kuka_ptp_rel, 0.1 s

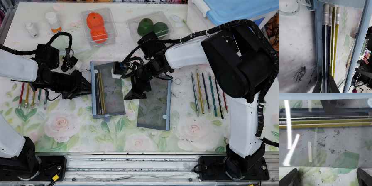R joints 36 119 66 -13 -39 -54, 287 28 14, -9 69 -72, 99 14 0, 90. L joints -6 100 36 -7 48 -23, 272 151 18, 14 -75 -64, 8 -64 76, 11. Camera -119 -8 704, 48 -2 -88, 0 -100 2

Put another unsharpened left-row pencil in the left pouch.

R: GRIP(89.6)
L: PTP_REL {A1 1.63, A2 -1.79, A3 0.73, A4 -5.65, A5 -0.95, A6 3.24}
L: GRIP(10.3)
